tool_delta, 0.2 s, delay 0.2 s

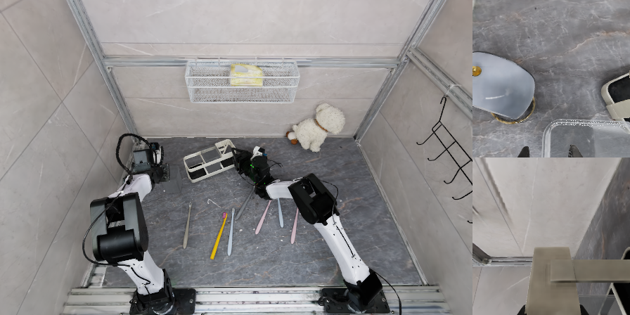R -1 786 686, -59 3 80, 2 100 -2, 33. L -299 772 571, -3 73 68, 100 -1 5, 24. Camera 885, 1 77 64, 100 -1 0

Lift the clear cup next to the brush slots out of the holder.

R500500500500500500487 L546550484511513487501
